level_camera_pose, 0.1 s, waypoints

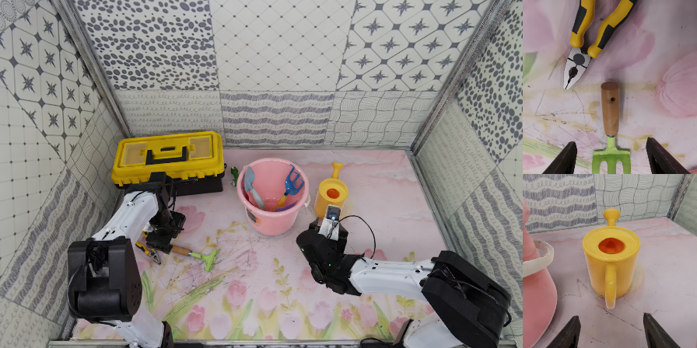R 198 775 436, 25 35 90, 97 -2 -26, 61. L -263 810 399, 0 100 1, 26 -1 97, 67. Camera 889, 0 78 63, 100 0 0
R549694359525535590597498474061 L434702350500600501526499597067

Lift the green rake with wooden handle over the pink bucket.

R549694359525535590597498474062 L435716351500600500528500596068
